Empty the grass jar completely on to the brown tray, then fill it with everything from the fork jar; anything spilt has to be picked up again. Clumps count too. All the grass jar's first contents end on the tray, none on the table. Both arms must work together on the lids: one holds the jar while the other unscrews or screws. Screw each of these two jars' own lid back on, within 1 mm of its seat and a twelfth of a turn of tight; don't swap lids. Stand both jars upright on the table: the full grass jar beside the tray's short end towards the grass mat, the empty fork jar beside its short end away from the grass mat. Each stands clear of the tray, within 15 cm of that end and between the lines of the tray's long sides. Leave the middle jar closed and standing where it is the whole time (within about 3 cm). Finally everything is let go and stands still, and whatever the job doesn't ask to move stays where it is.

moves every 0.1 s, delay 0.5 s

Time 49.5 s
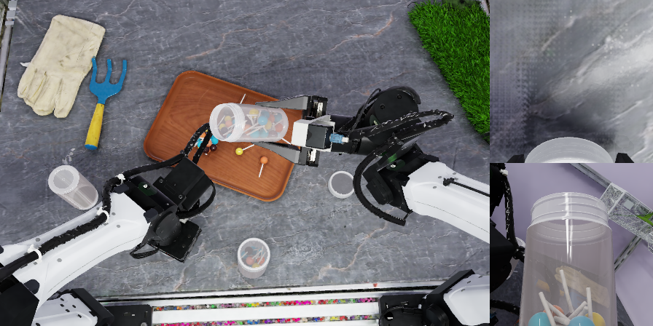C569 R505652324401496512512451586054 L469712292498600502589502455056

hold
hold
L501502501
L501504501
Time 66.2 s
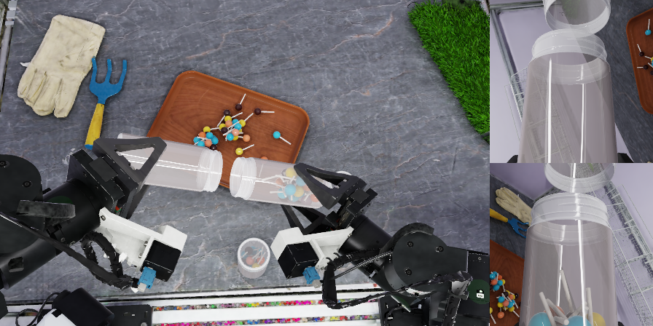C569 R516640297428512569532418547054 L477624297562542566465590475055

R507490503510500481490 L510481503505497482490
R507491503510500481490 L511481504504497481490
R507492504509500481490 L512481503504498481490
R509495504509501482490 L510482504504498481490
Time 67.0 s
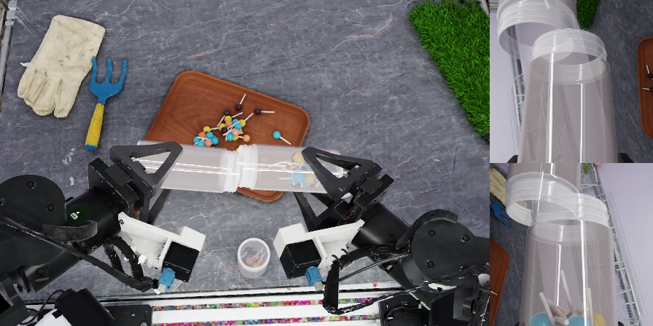C569 R518627298431515571515407534054 L483626297567532567483595472055

R505501503504501489490 L504486501504499488490
R505498504504501490490 L504487501503500489490
R505498505503501491490 L504487501503500489490
R504501504503501493490 L502487500503500491490
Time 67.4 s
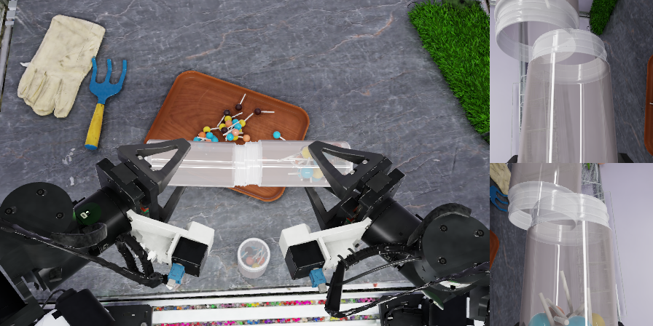C569 R520624299433517572505404528054 L485626298569525568494596472055

R503501504502500494490 L502488499503501493490
R503502503502500495490 L501488499503501494490
R502501503501501496490 L501488498503501494490
R501502502501500497490 L501489498503501495490
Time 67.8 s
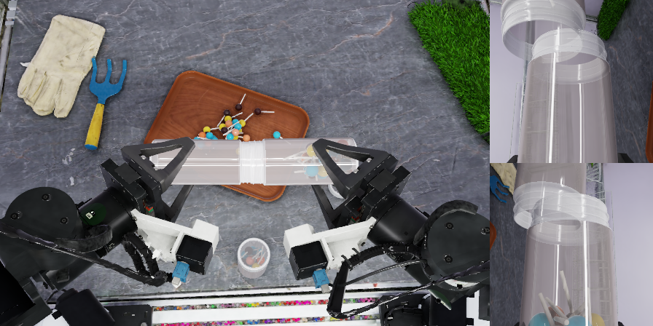C569 R522622299434519573499403525054 L487626299570520569500596471055

R500503502501500497490 L500489498504501495490
R500504502501500497490 L500488498504501495490
R500504502501500497490 L500488498504501496490
R500504502 L500487498504501496490
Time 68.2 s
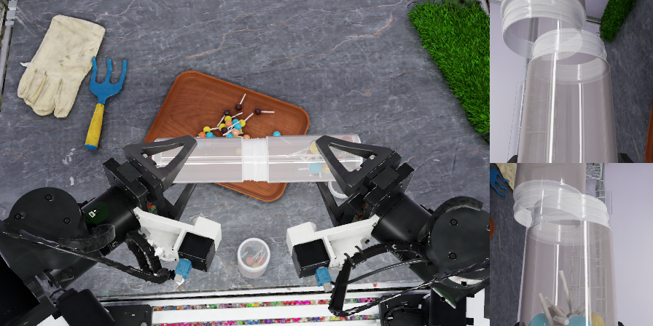C569 R523621299435520573496403523054 L488627299570519569503596471055

R500503502 L499488498503501496490
R499503501 L500491498502501497490
R499503500 L500495499
R499502499 L500498500
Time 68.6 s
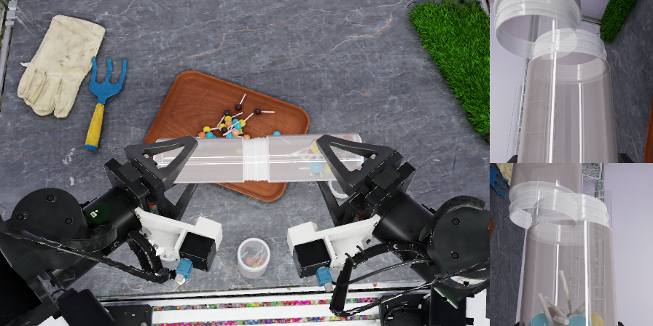C569 R523621299435520573495403523054 L488627299570518569503596471055

hold
hold
hold
hold
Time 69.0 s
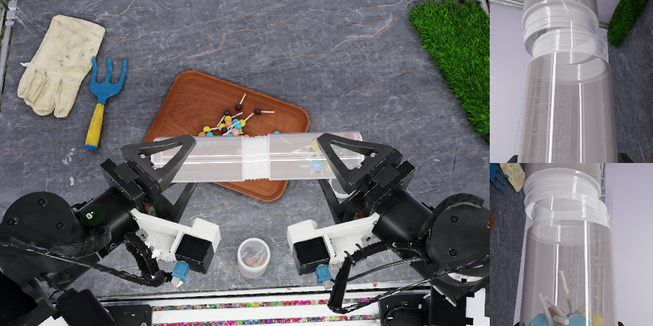C569 R523621300436521574494403522054 L488624299572514568506596474055

hold
hold
hold
R501501500500500498490 L501499501500499498490
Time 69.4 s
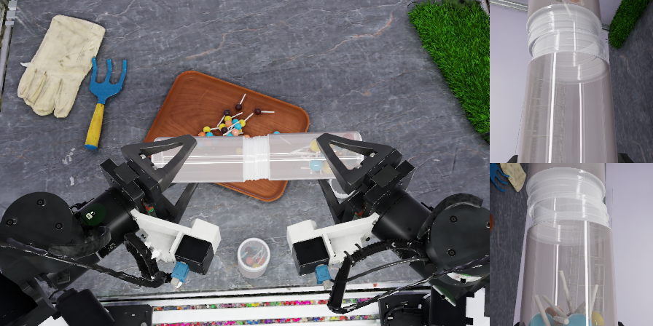C569 R523621300436521574494403522054 L488624299572514568506596474055

R502500500501500496490 L502499501500499496490
R504498501502500494490 L505499502500499494490
R505494501503500493490 L506502503499499493490
R505490501503500493490 L507505503498500493490
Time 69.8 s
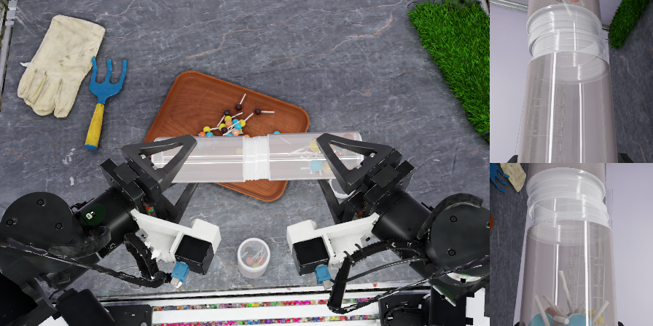C569 R523621300436521574494403522054 L488624299572514568506596473055

R506488502503500493490 L507504503498500492490
R506488502503500493490 L508504502498500492490
R506490502503500493490 L508504501498501492490
R506491502503500493490 L508504501498501492490
R506491502503500493490 L508505501498501492490
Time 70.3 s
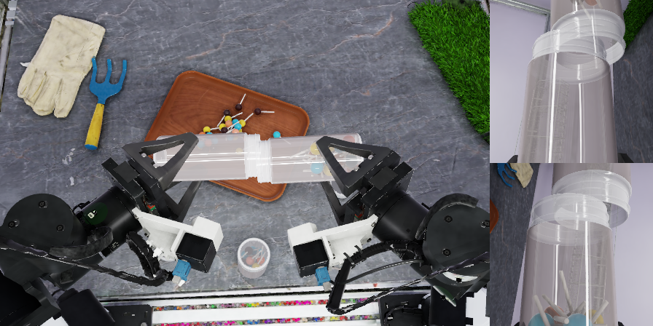C569 R524622300437525573486403521054 L489624299572510568512595473055

R506492502503500493490 L509505500498501492490
R506491502503500493490 L509505500497501492490
R505492502503500493490 L509504500497501492490
R504492502503500493490 L508505501497501492490
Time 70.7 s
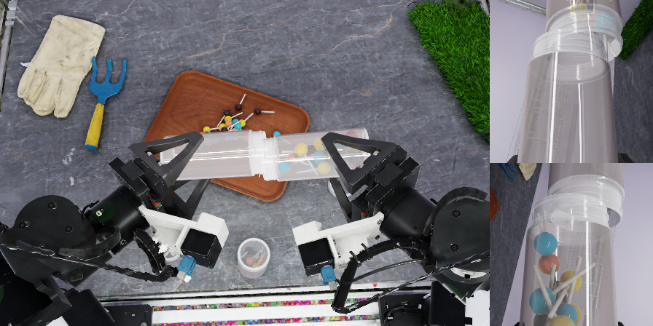C569 R526620300438527574480404518054 L491625300573506568519594471055

R504493503502500492490 L509506501497501492490
R504494503502500492490 L509507501496501492490
R504494502502500492490 L509507501496502492490
R504495501502500492490 L510507501496502492490
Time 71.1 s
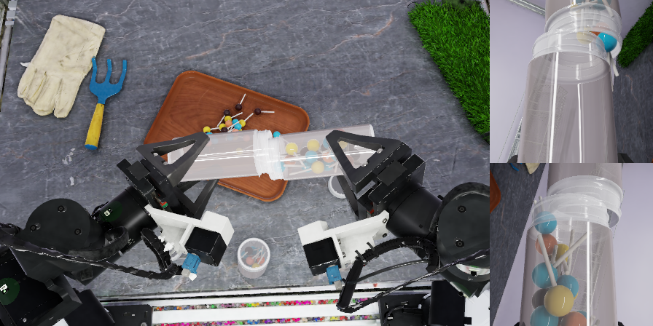C569 R527618301440529574473405516054 L493626300574503567526591468055

R504495501502500492490 L510508501496502492490
R504496502502500492490 L510508501496502492490
R503496502502499492490 L510508500495502492490
R502496502502499492490 L509508500495502492490
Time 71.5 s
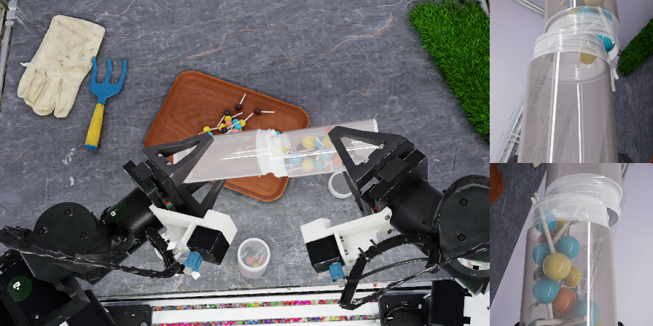C569 R528617301442532574466407514054 L495627300574499567533588465055

R501496501501499492490 L509508500495502492490
R501497501501499492490 L508508500495502492490
R500497501501498492490 L508508499495502492490
R500498500501498492490 L508509499495503493490
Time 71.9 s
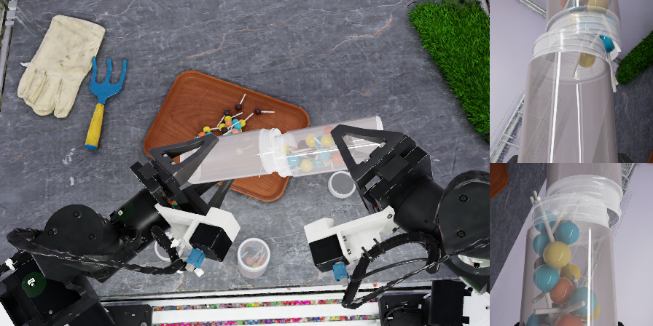C569 R529616301444535575459409512054 L497629301575496566539584461055

R500498500501498492490 L508509498495503493490
R499498500501498492490 L508509498495503492490
R499499500501498492490 L508509498494503492490
R498499500501497492490 L508510497494503492490
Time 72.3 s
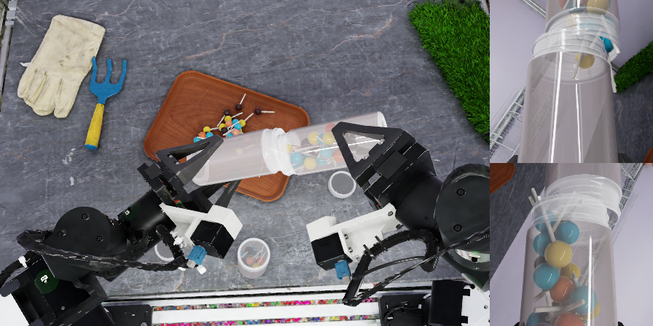C569 R530615302446538575453412511054 L498631301576493565544579457055

R498499500500497492490 L507509497494503492490
R497499499500497492490 L507509496494503492490
R496500499500497492490 L506509496494503492490
R496500499500496492490 L505509496494503492490
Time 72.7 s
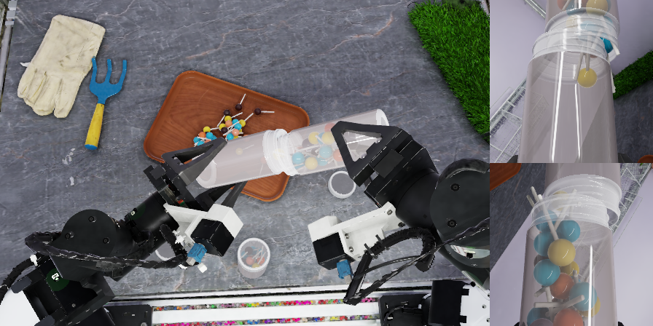C569 R530615302448541575446416509054 L500633301576490564549573452055

R495501499500496492490 L505509496494503492490
R494501498500496492490 L504508495495503492490
R494501498500496492490 L504508495495503492490
R493502498500496491490 L503508495495503492490
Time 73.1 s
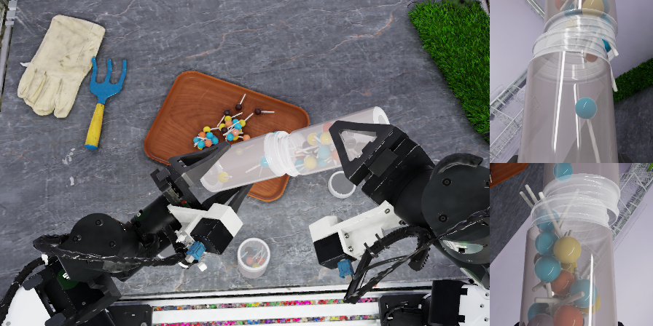C569 R530615302450544574440420508054 L501635300577488563553566447055

R493502499500496491490 L502507496495503492490
R493503499500496492490 L501506495495503492490
R493503498500496492490 L500506495495503491490
R492504498500495491490 L499506494495503491490
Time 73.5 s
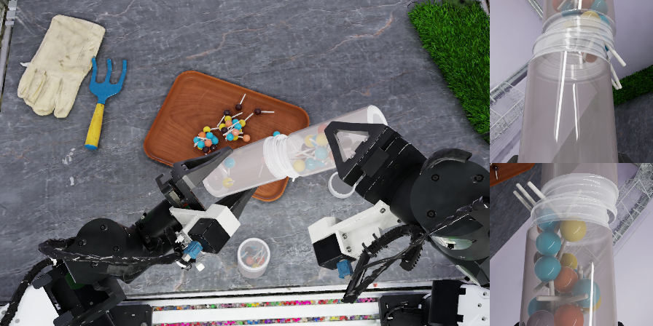C569 R529615302451548573435425506054 L502637300577486562557559442055

R492503498500495491490 L498507494495504491490
R492503497500494491490 L498507493495504491490
R493502496500494491490 L498506492495504492490
R493501496501494492490 L498506492496504492490
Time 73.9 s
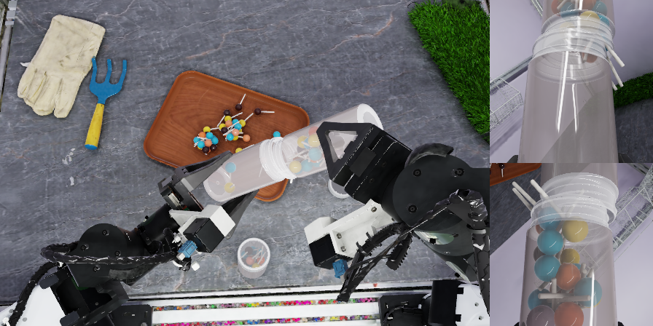C569 R527615303453551572430429504054 L502640299577484561560551438055

R494501496501495493490 L498505493496503493490
R495501495501496494490 L499507493497503495490
R494500495501496495490 L500506492498503496490
R495499496500497496490 L500506494499502498490
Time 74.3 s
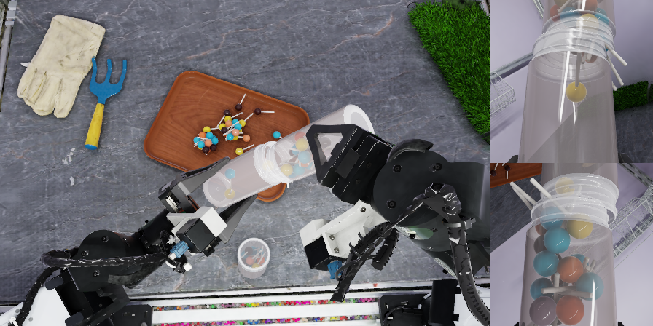C569 R524616302454554570424435501054 L501642298577481560562543434055

R497499497500498497490 L500505495
R498500497500498498490 L500503497
R499501497 L500503497
R499501497 L500503497
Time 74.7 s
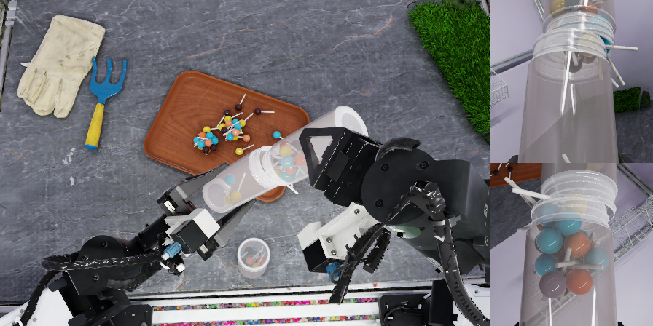C569 R523616302454556569422438497054 L501644297578480559562537431055

R499501497 L499502497
R500501498 L499502499
hold
hold
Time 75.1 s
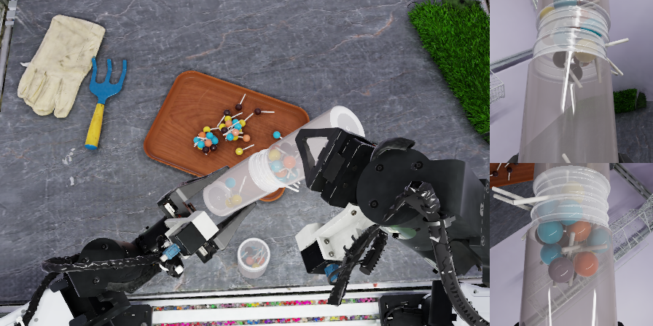C569 R522616302454556569421438497054 L501645296578480559562536430055

hold
hold
hold
hold
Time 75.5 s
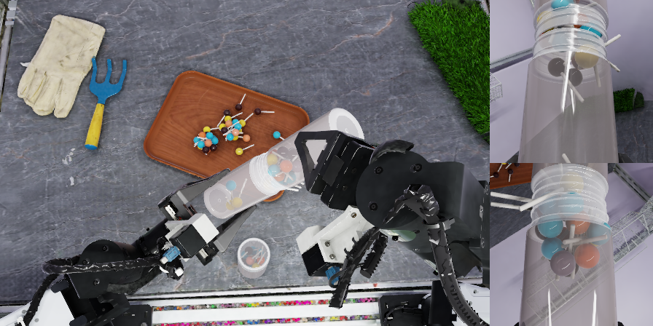C569 R522616301453556568421439496054 L501646295579480558561536429055

hold
R499499500 L501501499
R499498500 L501502499
R499498501 L501503499
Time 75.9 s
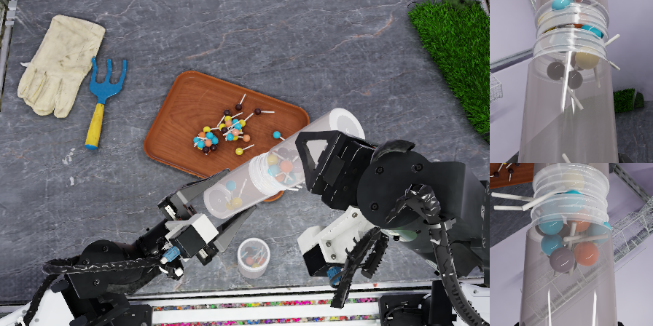C569 R522616301453557568420440496054 L501646295579480558561536429055

R500498501 L501502499
hold
R501498501
hold
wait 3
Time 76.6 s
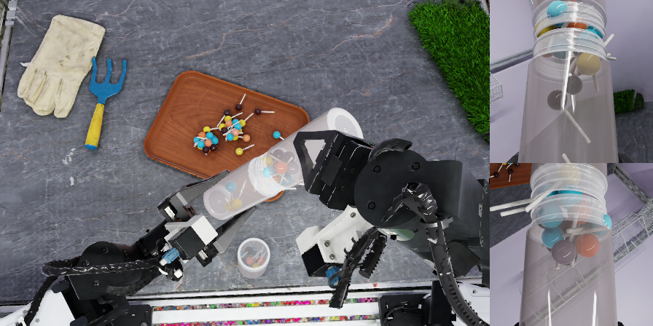C569 R521615301453557568420440495054 L501646295579479558561535430055

L500501500
R501499501 L499501500
R501498501 L499502499
R501498501
